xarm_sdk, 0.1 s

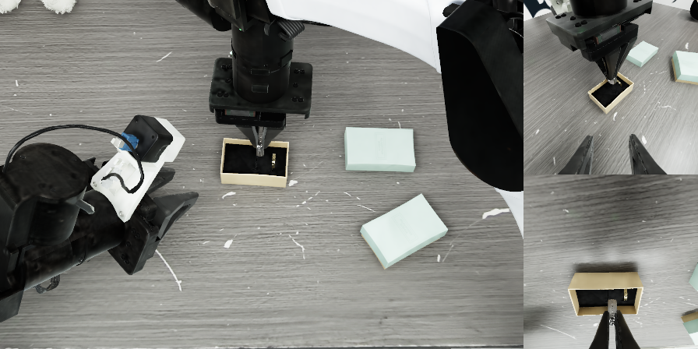R 277 3 58, -12 -1 -99, -8 -100 2, 7. L 195 92 89, 59 -64 -49, -74 -67 0, 31. Camera -122 14 733, 46 -2 -89, 0 -100 2
right.set_servo_cartesian([276.7, 3.2, 58.2, 179.1, 6.9, -4.6])
right.set_gripper_position(67)
left.set_servo_cartesian([194.6, 92.2, 88.9, -179.7, -60.7, -47.9])
left.set_gripper_position(295)

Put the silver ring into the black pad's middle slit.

right.set_servo_cartesian([274.4, 6.0, 50.8, 179.1, 6.5, -5.3])
right.set_gripper_position(17)
left.set_servo_cartesian([194.7, 92.1, 89.0, -179.6, -60.6, -48.0])
left.set_gripper_position(301)
